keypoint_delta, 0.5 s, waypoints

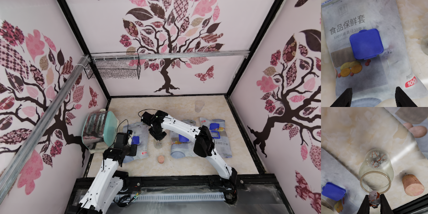R -45 793 392, -7 100 4, 69 8 -72, 15. L -216 811 333, 7 87 49, 99 0 -15, 60. Camera 914, -2 77 64, 100 3 0

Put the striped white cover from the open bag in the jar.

R501516504505501493495500504 L500500500504500499495500501
